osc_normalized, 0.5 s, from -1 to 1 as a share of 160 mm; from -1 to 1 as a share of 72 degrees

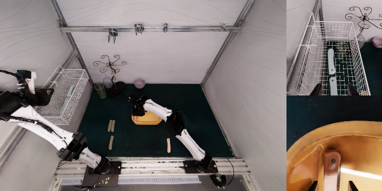R 369 117 38, 15 21 -97, 5 -98 -21, 37. L 251 516 470, 91 -2 -42, -1 -100 1, 34. Camera -124 68 879, 64 -1 -77, -1 -100 0

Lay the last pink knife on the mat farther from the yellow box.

[0.000, -0.005, -0.022, 0.000, 0.000, 0.000, 0.22, 0.000, 0.000, 0.000, 0.000, 0.000, 0.000, 0.28]
